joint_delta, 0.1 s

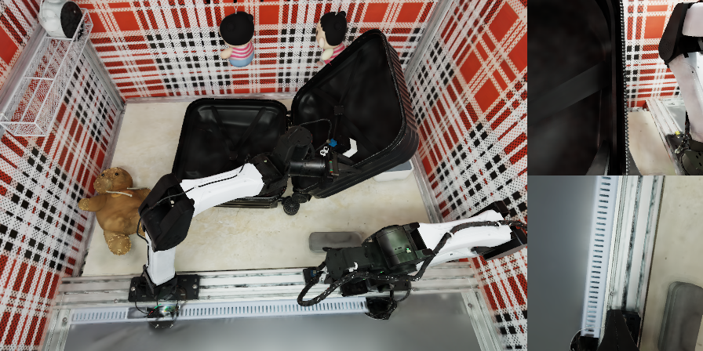R joints 100 42 44 -71 1 1, -23 -149 148, -6 37 -93, 99 13 -1, 0. L joints -58 109 84 14 34 8, 217 -225 287, -5 -99 -15, -100 6 -3, 6. Camera -166 17 930, 50 -1 -86, -4 -100 -1

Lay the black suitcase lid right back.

L474562613349473542494
